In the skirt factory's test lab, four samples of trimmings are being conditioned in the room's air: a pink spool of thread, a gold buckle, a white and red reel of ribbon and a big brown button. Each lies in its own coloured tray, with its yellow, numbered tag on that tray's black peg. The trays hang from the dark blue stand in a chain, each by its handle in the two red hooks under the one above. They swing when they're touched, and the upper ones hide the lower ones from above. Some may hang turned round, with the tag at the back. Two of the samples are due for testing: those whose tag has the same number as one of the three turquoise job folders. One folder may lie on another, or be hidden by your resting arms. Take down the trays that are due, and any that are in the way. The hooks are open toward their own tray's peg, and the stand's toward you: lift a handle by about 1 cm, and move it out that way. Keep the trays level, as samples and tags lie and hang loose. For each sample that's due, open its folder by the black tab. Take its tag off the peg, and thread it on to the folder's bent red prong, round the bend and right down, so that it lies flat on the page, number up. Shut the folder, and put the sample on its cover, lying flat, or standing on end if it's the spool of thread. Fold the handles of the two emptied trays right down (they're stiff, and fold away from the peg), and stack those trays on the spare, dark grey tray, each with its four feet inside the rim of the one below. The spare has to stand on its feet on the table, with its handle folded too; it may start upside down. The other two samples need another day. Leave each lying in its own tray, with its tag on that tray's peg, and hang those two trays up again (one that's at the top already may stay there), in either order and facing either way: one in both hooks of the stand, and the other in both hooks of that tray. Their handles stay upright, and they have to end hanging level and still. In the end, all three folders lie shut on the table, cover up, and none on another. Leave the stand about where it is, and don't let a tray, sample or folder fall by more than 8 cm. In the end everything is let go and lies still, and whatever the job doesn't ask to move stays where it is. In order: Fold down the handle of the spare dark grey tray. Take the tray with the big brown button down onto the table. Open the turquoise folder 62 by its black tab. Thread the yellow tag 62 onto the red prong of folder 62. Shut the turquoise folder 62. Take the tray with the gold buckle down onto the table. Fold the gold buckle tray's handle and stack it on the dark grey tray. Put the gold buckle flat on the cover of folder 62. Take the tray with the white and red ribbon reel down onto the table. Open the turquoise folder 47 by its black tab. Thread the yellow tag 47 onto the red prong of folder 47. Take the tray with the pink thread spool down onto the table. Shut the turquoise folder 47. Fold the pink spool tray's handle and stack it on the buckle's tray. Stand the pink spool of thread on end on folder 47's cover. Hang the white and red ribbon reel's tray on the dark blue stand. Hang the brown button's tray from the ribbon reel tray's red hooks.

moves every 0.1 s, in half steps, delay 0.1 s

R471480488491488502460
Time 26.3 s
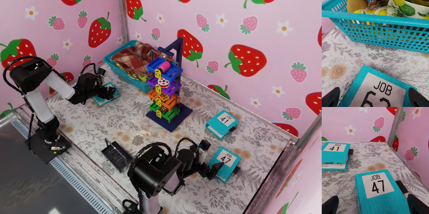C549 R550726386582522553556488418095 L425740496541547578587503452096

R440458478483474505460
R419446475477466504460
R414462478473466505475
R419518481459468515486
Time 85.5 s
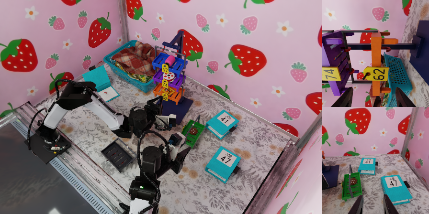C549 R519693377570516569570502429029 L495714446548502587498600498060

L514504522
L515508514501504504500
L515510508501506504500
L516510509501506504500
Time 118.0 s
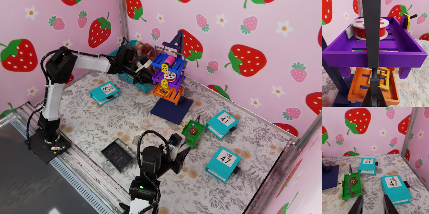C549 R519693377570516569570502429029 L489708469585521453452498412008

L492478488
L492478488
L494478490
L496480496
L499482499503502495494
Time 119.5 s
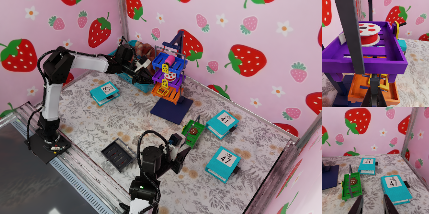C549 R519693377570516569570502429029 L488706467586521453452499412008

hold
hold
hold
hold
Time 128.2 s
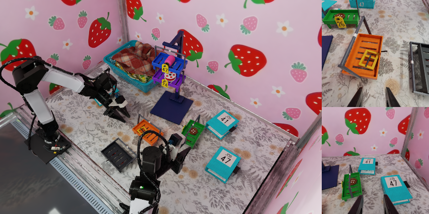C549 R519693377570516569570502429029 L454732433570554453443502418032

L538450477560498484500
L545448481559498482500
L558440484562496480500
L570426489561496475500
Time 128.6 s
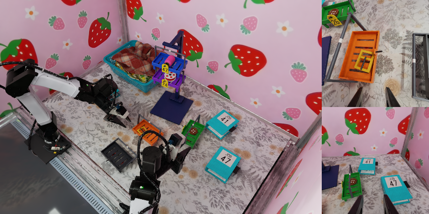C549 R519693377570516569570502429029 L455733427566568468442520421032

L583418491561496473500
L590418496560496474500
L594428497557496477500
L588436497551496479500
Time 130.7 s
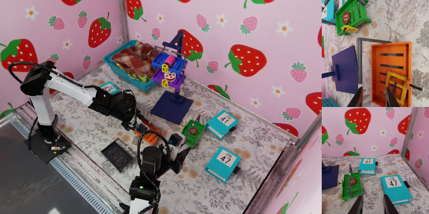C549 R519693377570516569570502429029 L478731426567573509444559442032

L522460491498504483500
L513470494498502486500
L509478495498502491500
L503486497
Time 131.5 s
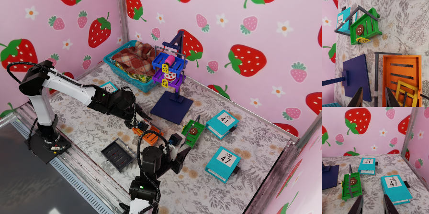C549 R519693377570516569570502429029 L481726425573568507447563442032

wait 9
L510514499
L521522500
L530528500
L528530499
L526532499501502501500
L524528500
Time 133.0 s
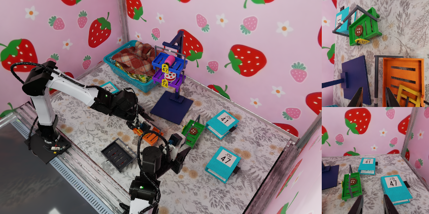C549 R519693377570516569570502429029 L483728425573568507447562442032

L528524502
L528526499
L527528497
L526528499
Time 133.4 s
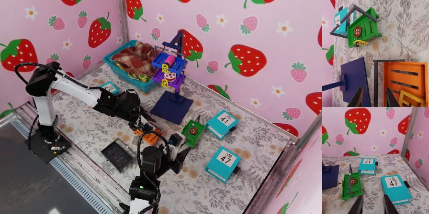C549 R519693377570516569570502429029 L485730425573568507447563443032

L523526499
L518522500
L514518498
L513516499
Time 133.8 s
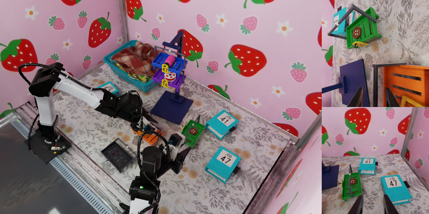C549 R519693377570516569570502429029 L487731424573568507447563443032

L511518498
L510518499
L510518499
L508516501
L506508500
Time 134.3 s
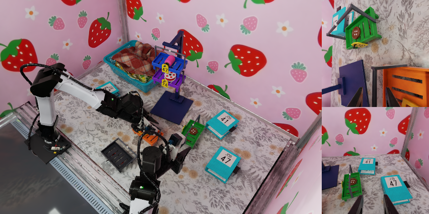C549 R519693377570516569570502429029 L488733424573568507446563443032

L504500499
L503498500
L501498499
hold
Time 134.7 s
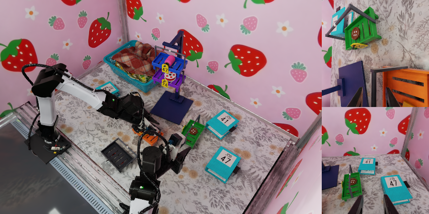C549 R519693377570516569570502429029 L489733424573568507447563443032

hold
hold
L499502501
L499504501
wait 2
L497502500499502501468
L497502500499502501468
L497502500499502501489
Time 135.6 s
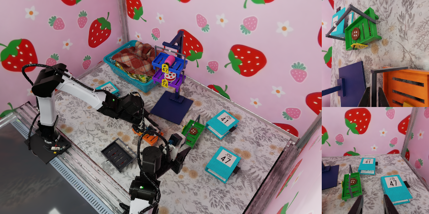C549 R519693377570516569570502429029 L489733424573568506447563443006

hold
hold
hold
hold
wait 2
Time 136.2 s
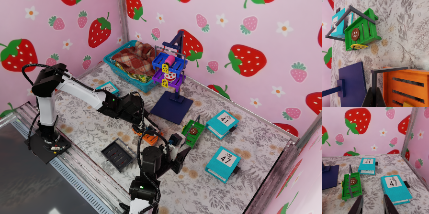C549 R519693377570516569570502429029 L489733424573568506446563444006

hold
L496476498
L495450497
L476420479
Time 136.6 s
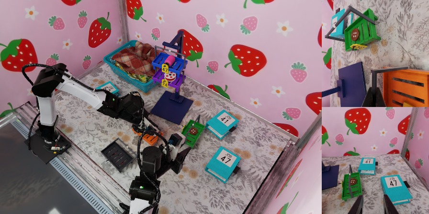C549 R519693377570516569570502429029 L489733424572569505445562444006

L458392465502500496496
L446382454501498489496
L445392444501498486496
L443418451501494489496
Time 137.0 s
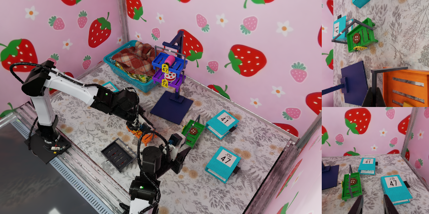C549 R519693377570516569570502429029 L482719416573568501443562446006

L436452458502492496496
L429472462501490499496
L429474459501490499496
L427474457500490494496
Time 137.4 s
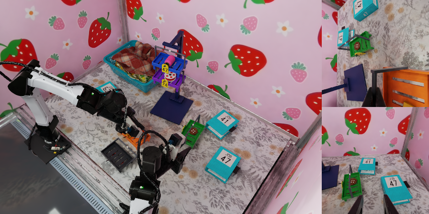C549 R519693377570516569570502429029 L472714407573569499441561447006

L430474458501490492496
L445480474501488492496
L449484476501486492496
L455486479502486490496
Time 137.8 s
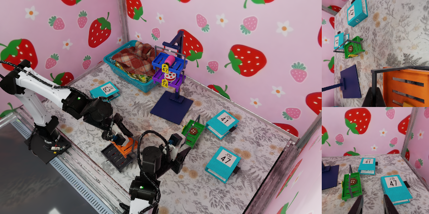C549 R519693377570516569570502429029 L462712398573568497441561447006

L460488485502486490496
L468496491501488492496
L479504503502486490496
L485504508502486490496
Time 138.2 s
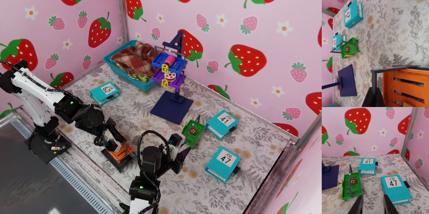C549 R519693377570516569570502429029 L456714393573569498441561448006

L491502505501488489496
L498494504498490486496
L501492504497490484496
L503486503498490486496
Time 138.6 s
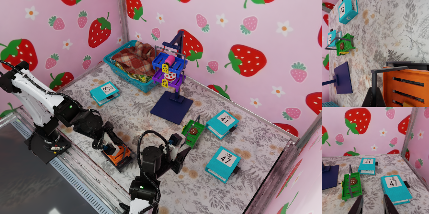C549 R519693377570516569570502429029 L454719393571570499440560448006

L507484505498490483496
L510484505498490483496
L508492506500490484496
L508494506498492486496
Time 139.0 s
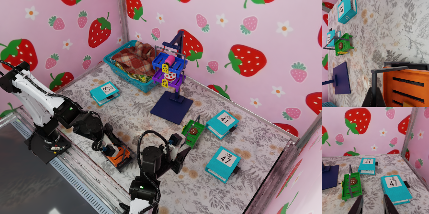C549 R519693377570516569570502429029 L454720393572570499440561448006

L508490506498492486496
L508486506499492487496
L508482506499492487496
L508482506499492487496
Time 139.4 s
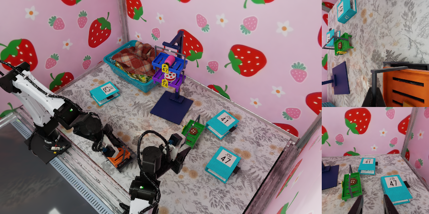C549 R519693377570516569570502429029 L453721393572569499441561447006

L508482506499492487496
L508482506499492487496
L505484506499492490496
L504486504501494492496
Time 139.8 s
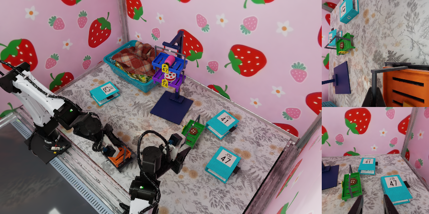C549 R519693377570516569570502429029 L454721393574567500443562446006

L503488503500496494496
L501494501
hold
hold
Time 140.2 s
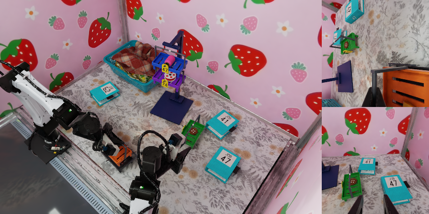C549 R519693377570516569570502429029 L455719393576565502447564445006

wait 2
L502506496
L505510493500500506496
L505510493
L506510495
L504506496
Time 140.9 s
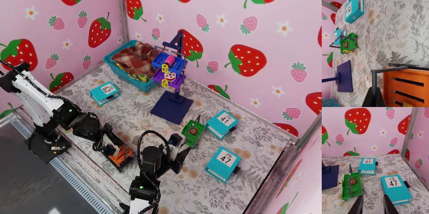C549 R519693377570516569570502429029 L455719393576565502447564445006

L504504496
L504504496
L504504496
L504502496
L504500496
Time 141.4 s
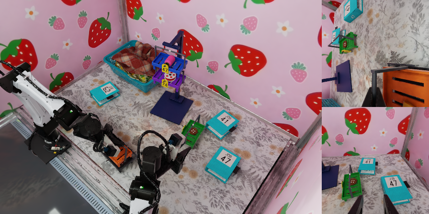C549 R519693377570516569570502429029 L455720393575566502446564445006

hold
hold
hold
hold
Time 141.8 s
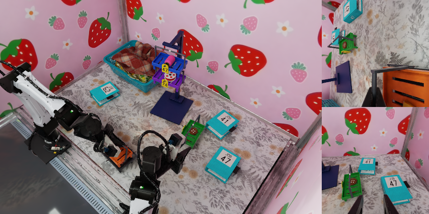C549 R519693377570516569570502429029 L455720392575566502445563445006

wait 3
L500506500501500501496
L500514500503500503496
L500518500504500504496
L500520500504500504496
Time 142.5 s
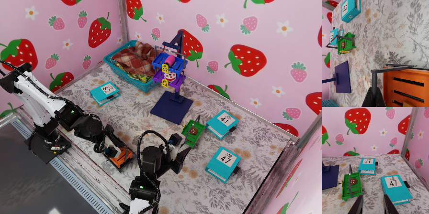C549 R519693377570516569570502429029 L455722392574568502444563446006

L501516501
L501516501503500503496
L501516501503500503496
L500516500
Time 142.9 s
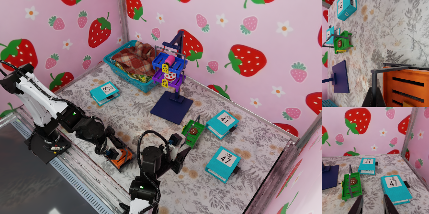C549 R519693377570516569570502429029 L455724392572569503443562447006

L500510500
L500504500
hold
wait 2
L500504503
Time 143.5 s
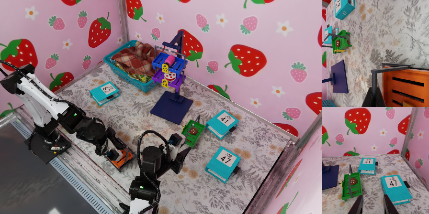C549 R519693377570516569570502429029 L455725392572570503442562447006

L499504501
L497506503
L497506503
L497504503
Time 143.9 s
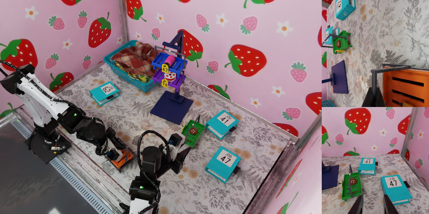C549 R519693377570516569570502429029 L456725392572569503443562447006

L497504503
hold
hold
hold
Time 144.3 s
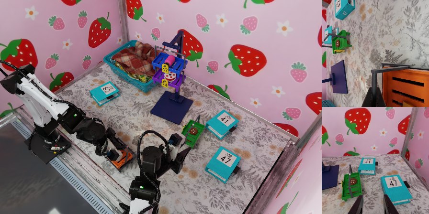C549 R519693377570516569570502429029 L455725392572569503442562447006

hold
L499502501
L500506503499498499496
L502508506493498504496
L504510507488498511496
L505514509479500521496
L508518512470500532496
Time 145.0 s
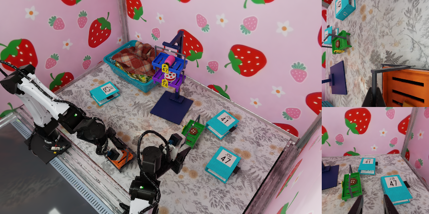C549 R519693377570516569570502429029 L456725393572570501442560445006

L509522510464502540496
L505528506460502546496
L497534500457504548496
L492538497456506550496
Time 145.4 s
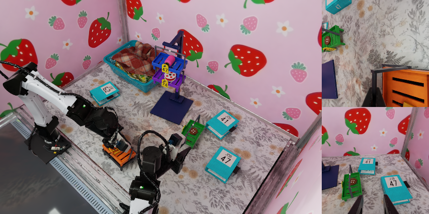C549 R519693377570516569570502429029 L461726397561579491436542435006

L486544491453506552496
L482546486453506555496
L478550485451506557496
L474552483451508557496
